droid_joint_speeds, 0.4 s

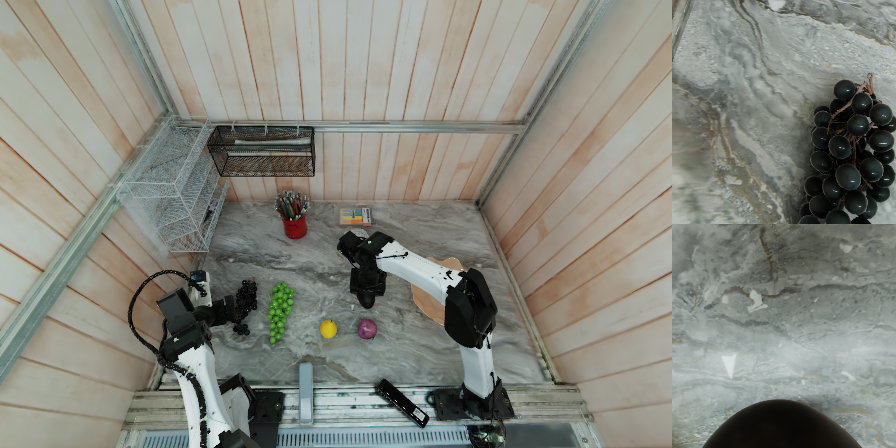R joints 43 118 101 -73 1 51, 287 -34 97, 0 -1 -100, -13 -99 1, 53. L joints 34 47 34 -34 17 17, 238 404 151, 70 11 -71, 17 -99 1, 91. Camera -91 66 910, 63 -1 -78, -2 -100 0

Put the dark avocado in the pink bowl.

[-0.32, -0.36, -0.49, 0.13, 0.00, -0.05, 0.86, 0.00, 0.00, 0.00, 0.00, 0.00, 0.00, 0.02]
